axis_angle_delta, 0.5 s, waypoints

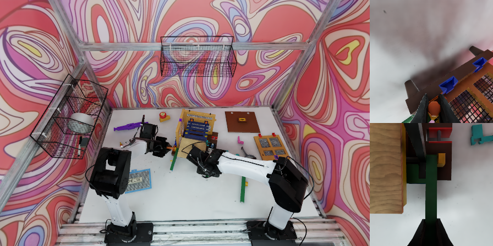R 258 -52 79, 38 -8 -92, -23 -97 -1, 14. L 395 145 60, 35 -54 -76, 83 -20 52, 12. Camera -119 63 905, 63 -1 -77, -2 -100 -1

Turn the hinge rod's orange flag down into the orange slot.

right position: 0.0 0.0 0.0; gripper: 0.0
left position: -0.8 -1.3 0.5; rotation: -0.64 0.41 -0.65 4.3; gripper: 0.7
